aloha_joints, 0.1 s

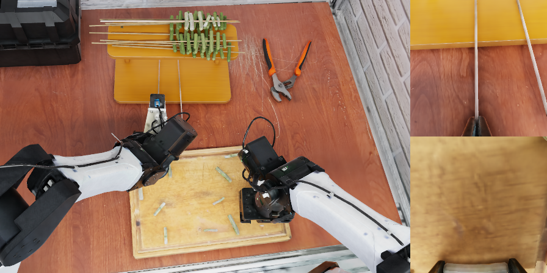R joints 27 79 40 -51 0 27, 178 -217 35, 0 0 -100, -2 -100 0, 53. L joints -48 121 70 -5 -31 -37, 381 5 16, 70 -1 -71, -3 -100 -1, 1. Camera -4 -5 872, 40 -11 -91, -5 -99 10
[-0.840, 2.109, 1.217, -0.083, -0.541, -0.637, 0.01, 0.475, 1.370, 0.695, -0.887, 0.007, 0.475, 0.59]

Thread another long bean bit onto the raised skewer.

[-0.836, 2.062, 1.251, -0.161, -0.538, -0.631, 0.00, 0.472, 1.359, 0.720, -0.934, 0.004, 0.471, 0.56]
